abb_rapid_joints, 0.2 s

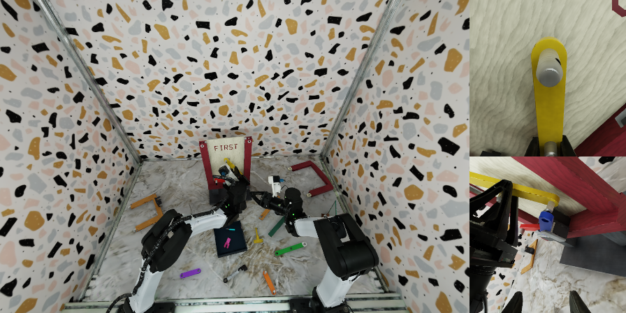R joints 12 103 38 53 -43 50, 397 -104 145, 56 82 -15, 36 -41 -84, 39. L joints -47 126 83 40 -51 -32, 490 -23 208, 100 7 -3, 8 -86 50, 16. Camera -43 -27 865, 68 0 -73, -2 -100 -2
T_ROB_R: MoveAbsJ [11.6,102.9,38.0,52.8,-43.1,50.0], vmax, fine, tool0;
T_ROB_R: g_MoveTo 39.2;
T_ROB_L: MoveAbsJ [-46.6,126.2,83.0,40.4,-51.0,-31.6], vmax, fine, tool0;
T_ROB_L: g_MoveTo 16.3;

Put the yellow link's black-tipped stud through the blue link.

T_ROB_R: g_MoveTo 39.6;
T_ROB_L: MoveAbsJ [-47.3,125.6,82.0,41.1,-51.5,-31.7], vmax, fine, tool0;
T_ROB_L: g_MoveTo 0.6;
